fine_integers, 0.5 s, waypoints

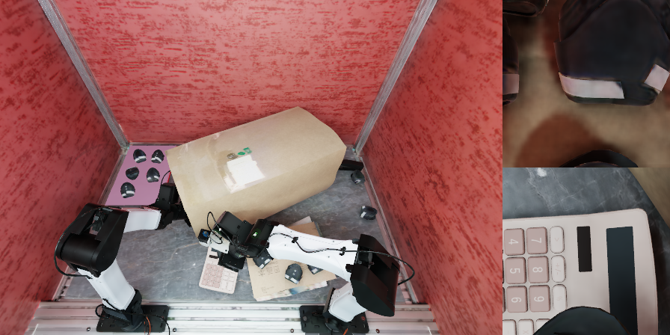R 161 24 113, 16 41 -90, 97 -25 6, 55. L 362 132 28, 45 -59 -67, -77 -64 6, 57. Camera -122 -45 878, 64 -1 -77, 0 -100 1
16131,2423,11269,-22453,-17611,-5761,5507,36247,13168,2801,23324,-10546,9990,5695

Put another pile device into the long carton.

13150,17041,7655,-22016,-16162,-6055,1532,38555,11097,3116,23375,-10875,10571,1722
